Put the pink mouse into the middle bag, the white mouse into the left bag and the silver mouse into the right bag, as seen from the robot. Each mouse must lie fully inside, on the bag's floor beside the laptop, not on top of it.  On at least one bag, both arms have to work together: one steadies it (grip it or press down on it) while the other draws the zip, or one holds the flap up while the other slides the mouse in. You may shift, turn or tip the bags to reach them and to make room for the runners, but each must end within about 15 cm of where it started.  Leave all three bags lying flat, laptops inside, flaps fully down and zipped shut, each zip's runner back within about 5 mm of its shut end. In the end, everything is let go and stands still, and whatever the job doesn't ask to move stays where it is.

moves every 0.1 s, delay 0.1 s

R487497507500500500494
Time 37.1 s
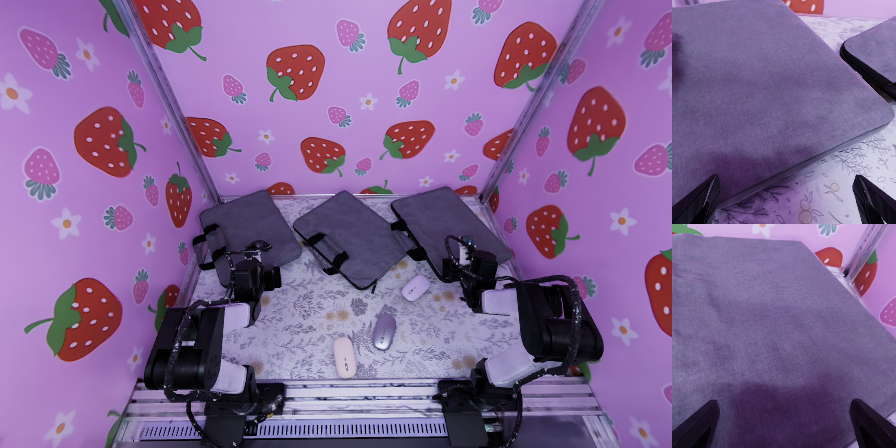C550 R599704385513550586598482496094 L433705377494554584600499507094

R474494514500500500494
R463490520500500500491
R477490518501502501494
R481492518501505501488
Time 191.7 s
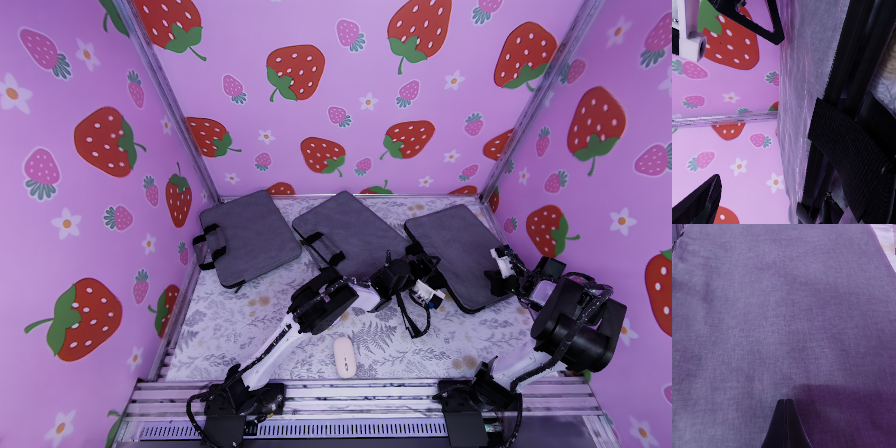C550 R618707372476565572595499532000 L575702375586518548484598492092

R498519498 L491509528497487503500
R497520497498500502500 L490509528497487503500
R496521496498500502500 L491509527497487503500
R495522495497500502500 L491509525498488502500
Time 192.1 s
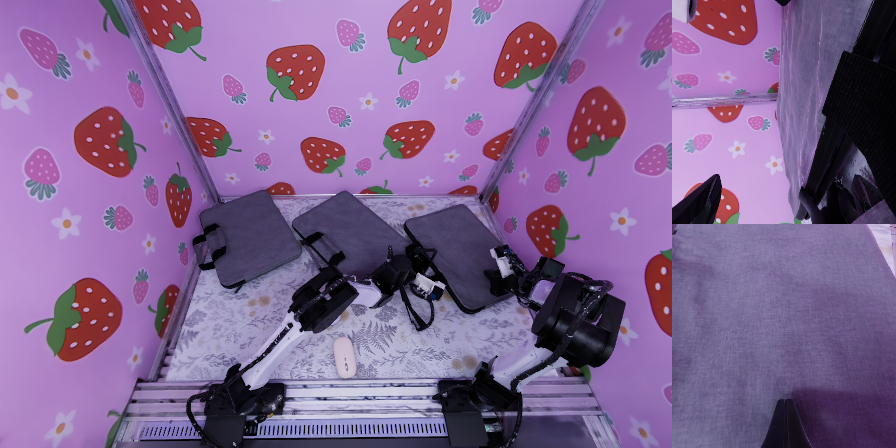C550 R619709373477565573595498532000 L573702383579520558484598489092

R495523494497500503500 L492509522498490502500
R495519494497500502500 L492509521498491502500
R495517493497500502500 L492509520498491502500
R495514493497500502500 L493506516498493501500
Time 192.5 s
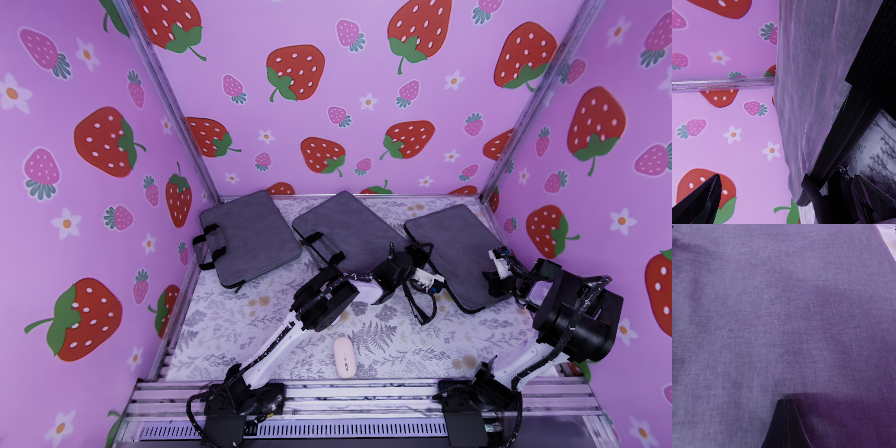C550 R619711374477564573595498532000 L572703389574520564484598488092

R495514492497500503500 L494507514498494501500
R495514492496500503500 L495508512498495501500
R495515492496500503500 L496507512499495501500
R495514492496500503500 L496507511499497501500
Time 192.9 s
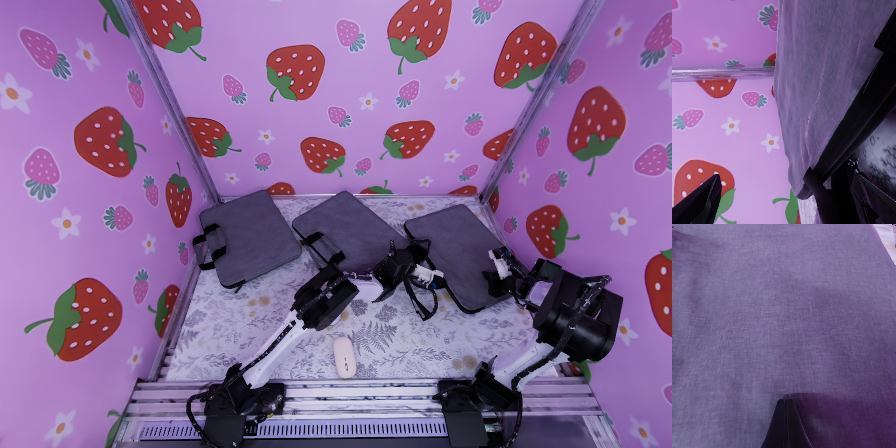C550 R619711374477564573595497533000 L571703392571521567484598487092

R495514492496500503500 L497507511499498501500
R495513491495501503500 L497507511
R495513490494501503500 L497508512
R495513490493501503500 L497508510
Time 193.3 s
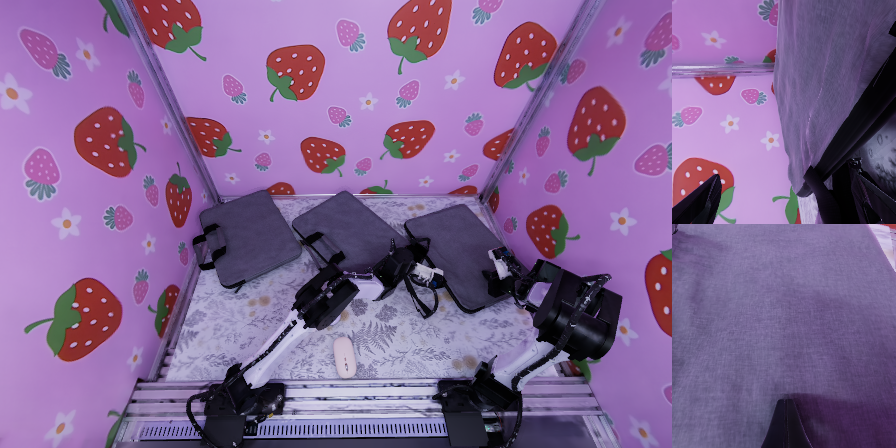C550 R619711374476562575594496533000 L572703394571520568485598487092

R496512491493501503500 L496509509
R496512491494501503500 L497510505498499502500
R496512491494501503500 L498509502498499502500
R496512491494501503500 L499509501
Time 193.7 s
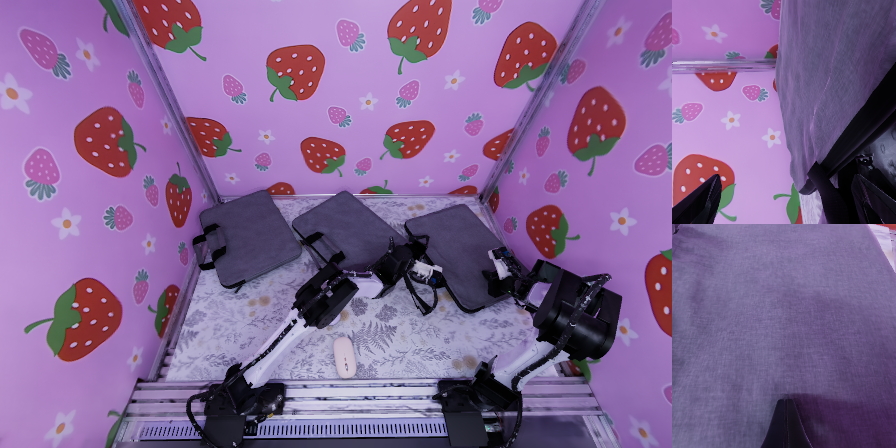C550 R619711374476562575594496533000 L571703396570520569485598487092

R496512491494501503500 L499510501
R496512491493501503500 L499509501
R496512491493501503500 L498509500
R496511491494501503500 L498509500
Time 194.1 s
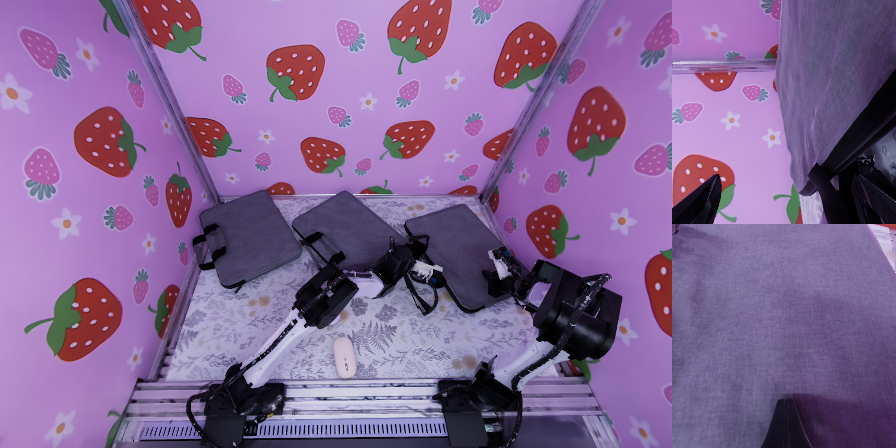C550 R619711374476562575594496533000 L571703396570520569485598487092

R496512491493501503500 L498509500
R496512491493501503500 L498509500
R495512491494501503500 L498508500
R496511491494501503500 L498508500
R496512491493501503500 L498508500
R496512491493501503500 L498508500
R496512491493501503500 L498508500
R496511491494501503500 L498508500
R496511491494501503500 L498508499
R496512491493501503500 L499507499
R496511491494501503500 L498507500
R496512491493501503500 L499507499
R496512491493501503500 L499507499
R495512491493501503500 L499507499
R496511491494501503500 L499507500
R496512491493501503500 L499507500
R496511491493501503500 L499506500
R496511491493501503500 L499505500
R496511491494501503500 L499505500
R496511491494501503500 L499504500
R496511491493501503500 L499504500
R496512491493501503500 L499504500
R496511491494501503500 L499504500
R496511491493501503500 L499504499
R496511491493501503500 L499504499
R496511491494501503500 L499504500
R496511491494501503500 L499504500
R496511491493501503500 L499504501
R495511491494501503500 L500504502
R496511491493501503500 L500505504
R496511491493501503500 L501505505499501501500
R496511491494501503500 L501505505
R496511491494501503500 L501506504
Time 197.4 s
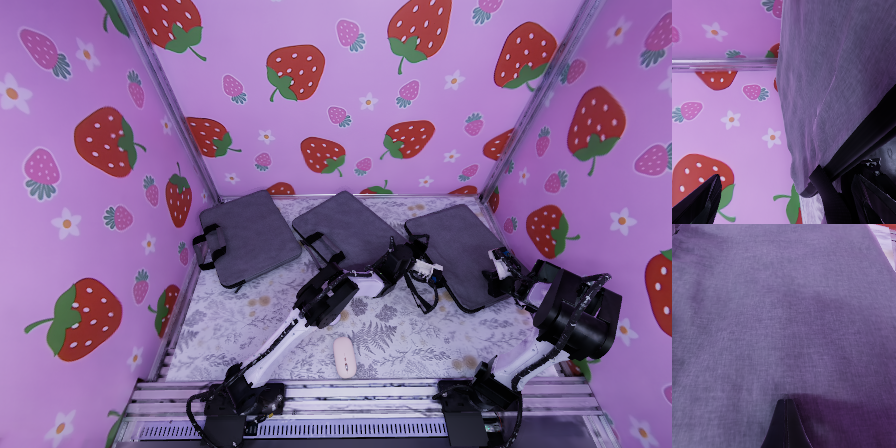C550 R619711374476562575594496533000 L572703397570519569486598487092

R496511491493501503500 L501506503
R496511491493501503500 L501506502
R496511491493501503500 L502507502
R496511491494501503500 L502507502
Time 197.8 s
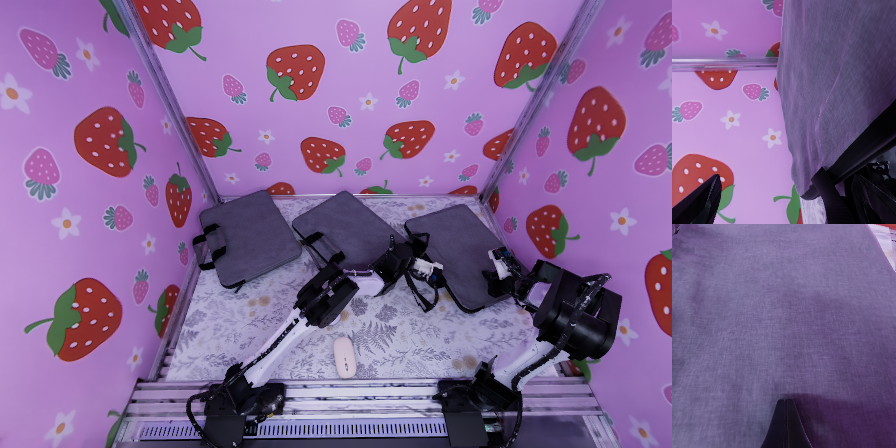C550 R619711374476562575594496533000 L572703398570519569486598487092

R496511491494501503500 L502507501
R496511491493501503500 L501507500
R496511491494501503500 L501506500
R496511491494501503500 L501506500
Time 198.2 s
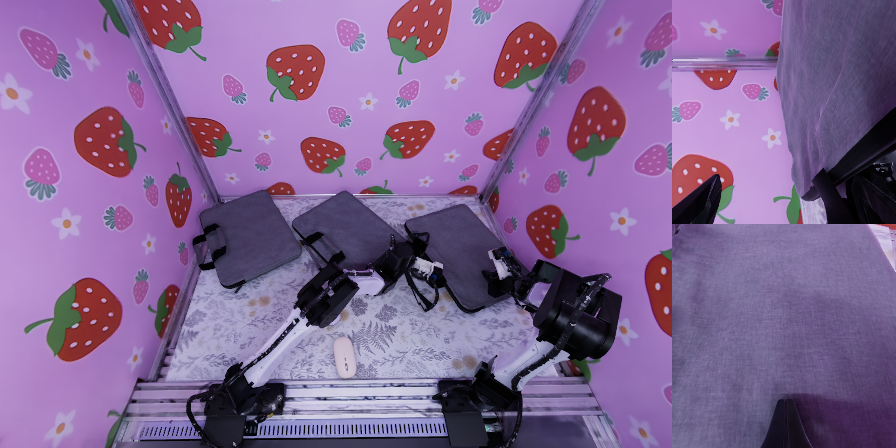C550 R619711374476562575594496533000 L572703399570519569486598487092

R496511491494501503500 L501507500
R495511491494501503500 L501506500
R495511491494501503500 L501507500
R496511491494501503500 L501506500
R496511491494501503500 L501506500
R496511491494501503500 L501506499
R495511491494501503500 L500506500
R495511491494501503500 L500507499
R495511491494501503500 L501506499
R496511491494501503500 L501506499499500502500
R496511491494501503500 L500506499499499502500
R496511491494501503500 L501506499499498502500
R496511491494501503500 L501506499499496502500
R496511491494501503500 L501505499499495502500
R495511491494501503500 L500505499499494502500
R495511491494501503500 L500505499499494501500
R495511491494501503500 L501505499499494501500
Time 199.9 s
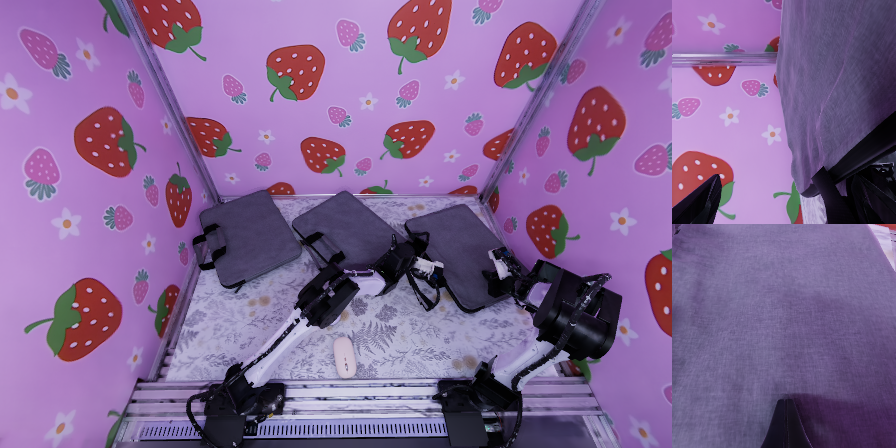C550 R619711374476562575594496533000 L572703399567519572486598487092

R496511491494501503500 L501505498499495501500
R496511491494501503500 L501505498499497501500
R496511491494501503500 L501505498
R495511491493501503500 L502505497
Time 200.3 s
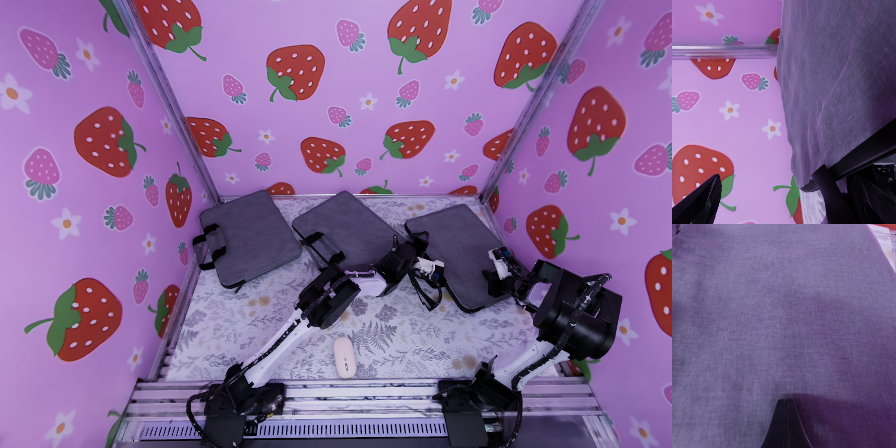C550 R619711374476562575594496533000 L571703400564519574487598487092

R495511491493501503500 L503505496
R495511491494501503500 L503506496
R495511491494501503500 L503505496
R495511491494501503500 L503505496
R495511491494501503500 L503505496
R495511491494501503500 L503505496
R495511491494501503500 L503505496
R495511491494501503500 L503505496
R495511491494501503500 L503505496
R495511491494501503500 L503505495
R495511491494501503500 L504505493
R495511491494501503500 L504504491
R495511491494501503500 L504504491
R495511491494501503500 L503504491
R495511491494501503500 L504505491
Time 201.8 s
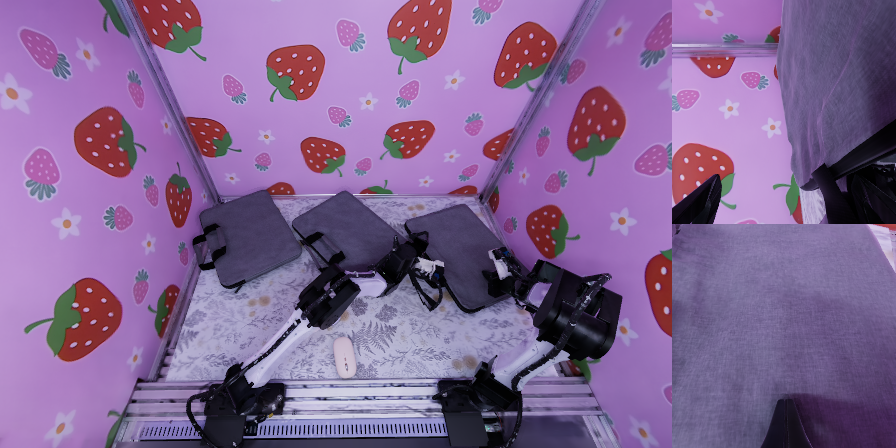C550 R619711374476562575594496533000 L571703400563519575487598487092

R495511491494501503500 L504505491
R495511491494501503500 L504504491
R495511491494501503500 L504504491
R495511491494501503500 L504505491
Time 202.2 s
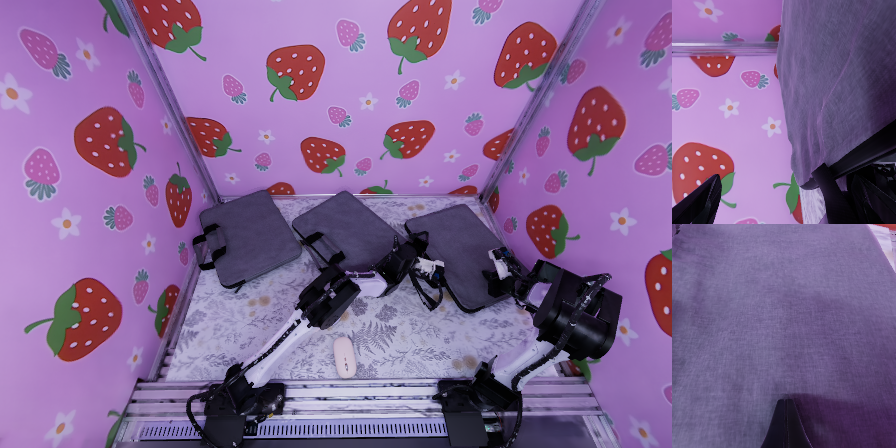C550 R619711374476562575594496533000 L571703400563519576487598487092

R495511491494501503500 L504505492
R495511491494501503500 L504504492498502501500
R495511491494501503500 L506500493
R495511491494501503500 L508488495502503497500
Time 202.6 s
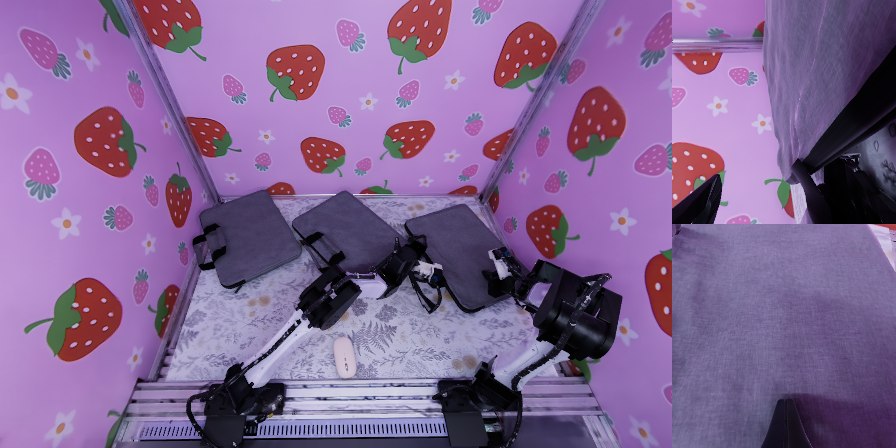C550 R619711374476562575594496533000 L570707399561523576484597483092

R495511491494501503500 L508488495502503497500
R495511491494501503500 L508488495502503497500
R495511491494501503500 L508488495502503497500
R495511491494501503500 L508486496502503497500
R495511491494501503500 L508484496502503497500
R495511491494501503500 L507482497502503497500
R495511491494501503500 L507480498502503497500
R495511491494501503500 L507480497502503497500
R495511491494501503500 L507480497502503497500
R495511491494501503500 L507480497502503497500
R495511491494501503500 L507480497502503497500
R495511491494501503500 L507480497502503497500
R495511491494501503500 L507480497502503497500
R495511491494501503500 L507480497502503497500
R495511491494501503500 L507480497502503497500
R495511491494501503500 L507480497502503497500
R495511491494501503500 L507480497502503497500
R495511491494501503500 L508480497502503497500
R495511491494501503500 L507480497502503497500
R495511491494501503500 L507480497502503497500
R495511491494501503500 L500500500500500500500
R495511491494501503500
R495511491494501503500
R495511491494501503500 L501499499
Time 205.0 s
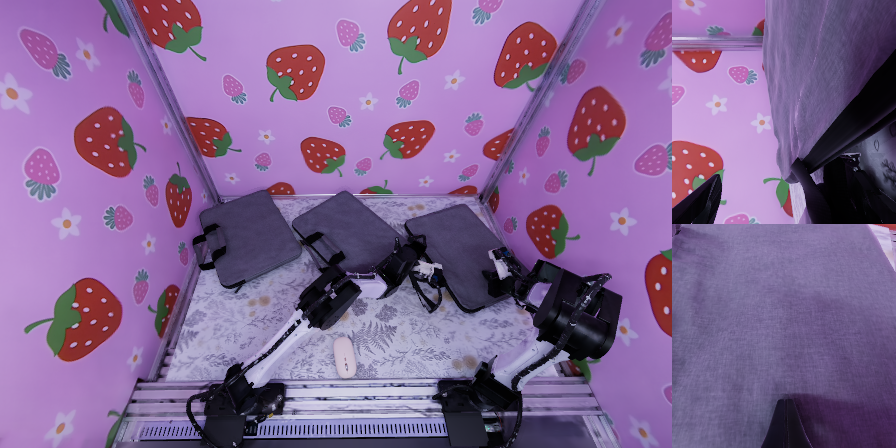C550 R619711374476562575594496533000 L570707399560523576484597482092

R495511491494501503500 L502499499
R495511491494501503500 L501495498501502500500
R495511491494501503500 L501491497502503499500
R495511491494501503500 L501487497502503499500
R495511491494501503500 L501484496502504499500
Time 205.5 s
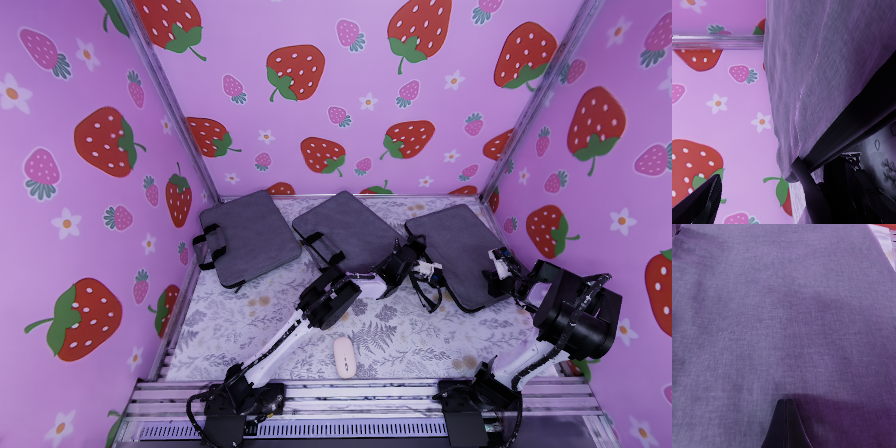C550 R619711374476562575594496533000 L569707399560523577485597483092

R495511491494501503500 L501484497502504499500
R495511491494501503500 L502484498502503499500
R495511491494501503500 L503484499503503499500
R495511491494501503500 L503484499503503499500
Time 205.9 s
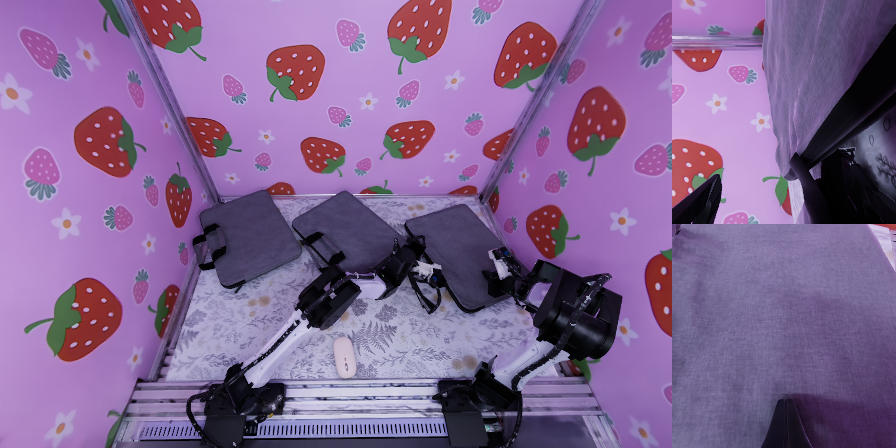C550 R619711374476562575594496533000 L569707399560524576485597482092

R495511491494501503500 L503484499503503499500
R495511491494501503500 L503484499503503499500
R495511491494501503500 L503484499503503499500
R495511491494501503500 L503484499503503499500
R495511491494501503500 L503484499503503499500
R495511491494501503500 L503484499503503499500
R495511491494501503500 L503484499503503499500
R495511491494501503500 L503484499503503499500
R495511491494501503500 L503484499503503499500
R495511491494501503500 L503484499503503499500
R495511491494501503500 L503484499503503499500
R495511491494501503500 L503484499503503499500
R495511491494501503500 L503484499503503499500
R495511491494501503500 L503484499503503499500
R495511491494501503500 L503484499503503499500
R495511491494501503500 L503484499503503499500
R495511491494501503500 L503484499503503499500
R495511491494501503500 L503483495503504499500
R495511491494501503500 L503482491503505499500
R495511491494501503500 L503482487503505499500
R495511491494501503500 L504481485503506498500
R495511491494501503500 L506480488503506498500
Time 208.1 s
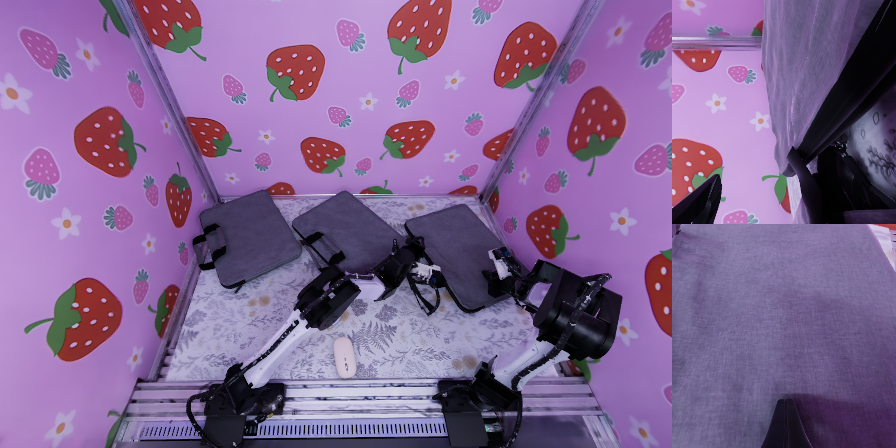C550 R619711374476562575594496533000 L568707397560524576484597482092

R495511491494501503500 L508480488503507498500
R495511491494501503500 L509480487503508498500
R495511491494501503500 L509479486503508498500
R495511491494501503500 L510479485504508498500
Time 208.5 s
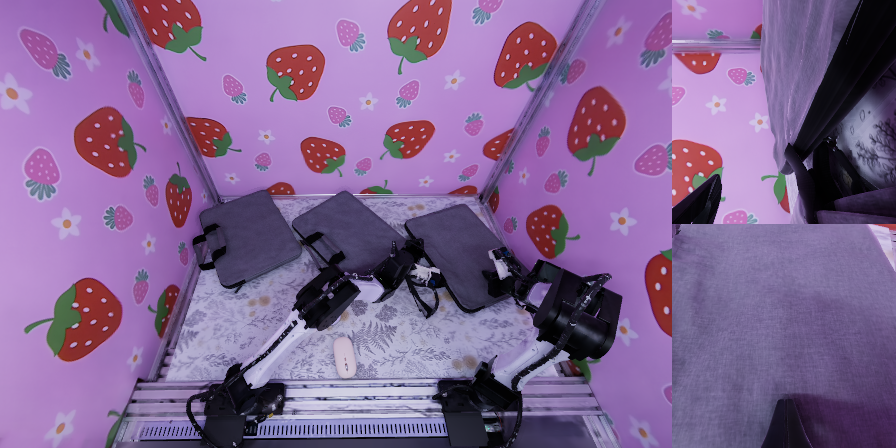C550 R619711374476562575594496533000 L567708395562525575483597481092

R495511491494501503500 L511479484504509497500
R495511491494501503500 L511479484504509497500
R495511491494501503500 L512478486504508497500
R495511491494501503500 L512478489504507497500
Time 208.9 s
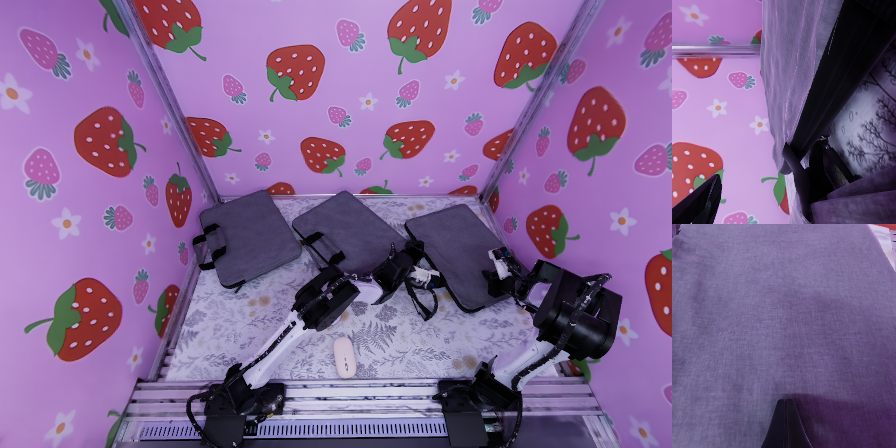C550 R619711374476562575594496533000 L567707393563525573483597482092

R495511491494501503500 L512479490504507497500
R495511491494501503500 L512479490504507497500
R495511491494501503500 L512478490504507497500
R495511491494501503500 L512478491503507497500
R495511491494501503500 L512479491503507498500
R495511491494501503500 L512479490503507498500
R495511491494501503500 L512479490504507498500
R495511491494501503500 L512479491503507498500
R495511491494501503500 L512479491503507497500
R495511491494501503500 L512479491503507497500
R495511491494501503500 L512479491503507498500
R495511491494501503500 L500500500500500500500
R495511491494501503500
R495511491494501503500
R495511491494501503500
R495511491494501503500 L501492499
R495511491494501503500 L501486499
R495511491494501503500 L501480499
R495511491494501503500 L501473499
R495511491494501503500 L502473499
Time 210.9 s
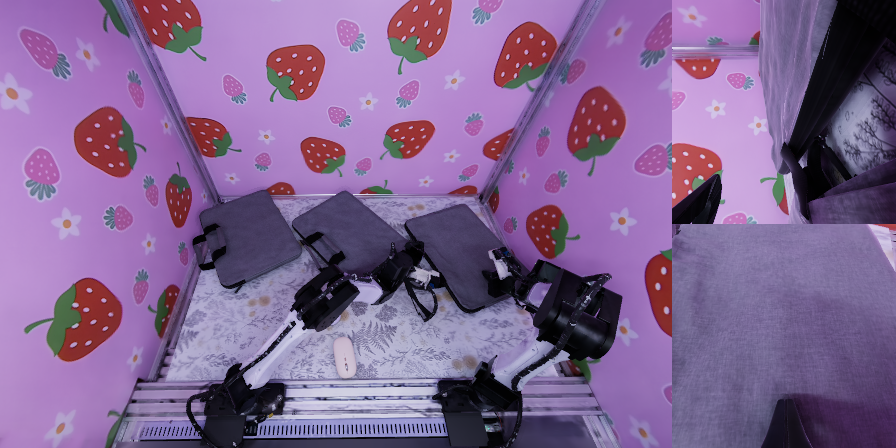C550 R619711374476562575594496533000 L566708392563527573481596480092

R495511491494501503500 L503472500502501498500
R495511491494501503500 L503471501503501497500
R495511491494501503500 L504471501504501496500
R495511491494501503500 L504471501504501496500
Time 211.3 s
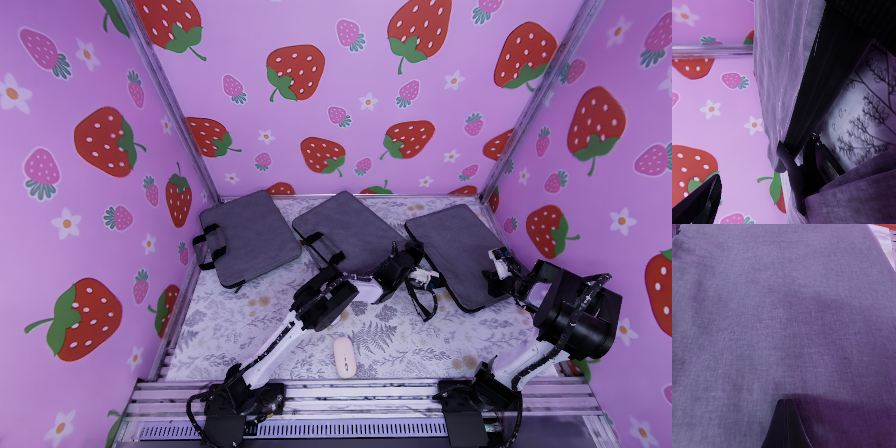C550 R619711374476562575594496533000 L566708392562529573480596479092

R495511491494501503500 L504471501504501496500
R495511491494501503500 L504472501504501496500
R495511491494501503500 L504473501504501496500
R495511491494501503500 L504474503504501495500
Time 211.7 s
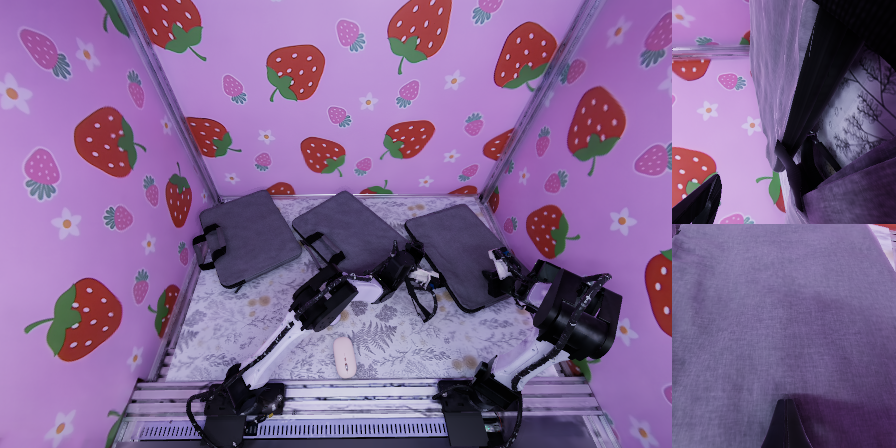C550 R619711374476562575594496533000 L566708391561532572477595478092

R495511491494501503500 L504474503505500494500
R495511491494501503500 L504474504505500493500
R495511491494501503500 L504475504505500493500
R495511491494501503500 L504475504504500493500
R495511491494501503500 L504475504504500493500
R495511491494501503500 L504477504504500494500
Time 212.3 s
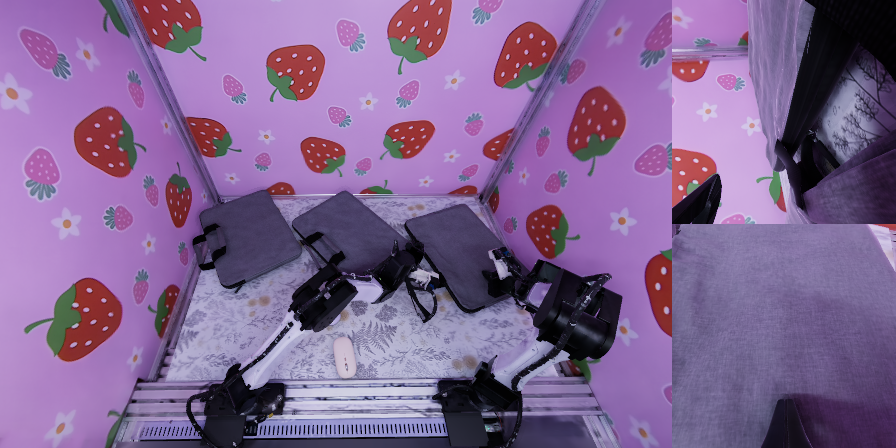C550 R619711374476562575594496533000 L566707391562531572477595478092

R495511491494501503500 L504480503504500494500
R495511491494501503500 L503487503502500496500
R495511491494501503500 L502494502
R495511491494501503500 L501498501
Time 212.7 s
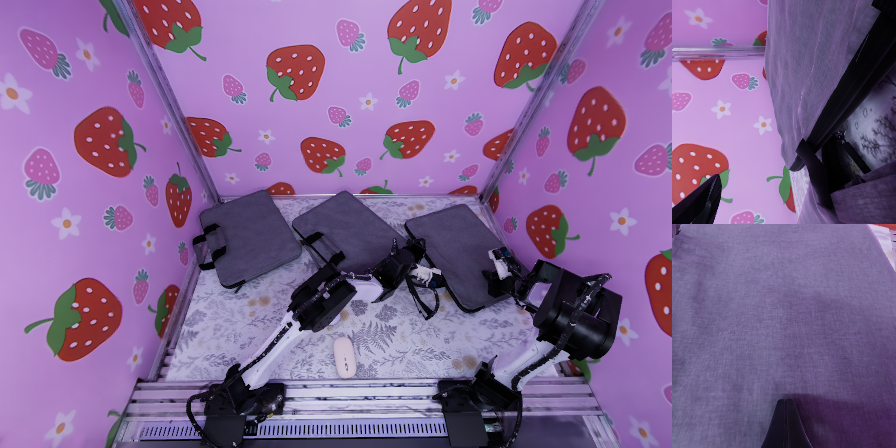C550 R619711374476562575594496533000 L567703392563527573481596481092

R495511491494501503500 L501498501
R495511491494501503500 L501498501
R495511491494501503500 L501498501
R495511491494501503500 L501498501
R495511491494501503500
R495511491494501503500
R495511491494501503500
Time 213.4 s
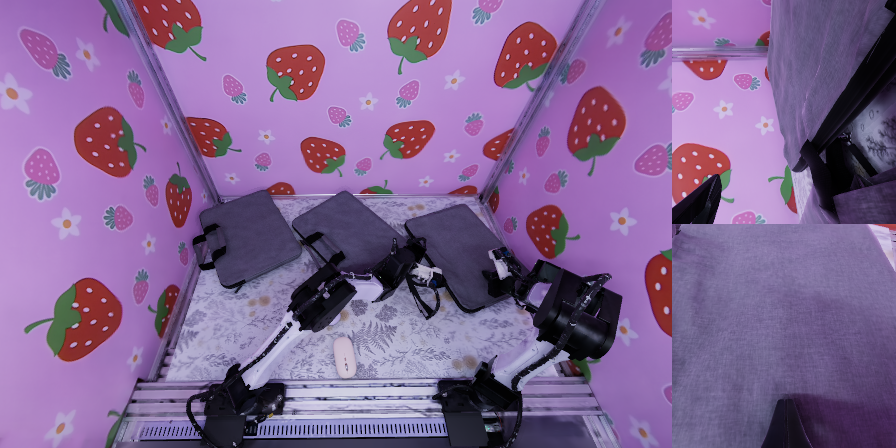C550 R619711374476562575594496533000 L567702392563526573482597482092

R495511491494501503500 L499502500
R495511491494501503500 L499502500
R495511491494501503500 L502505503501499500500
R495511491494501503500 L505508506
R495511491494501503500 L506511510502498500500
R495511491494501503500 L507513513502497499500
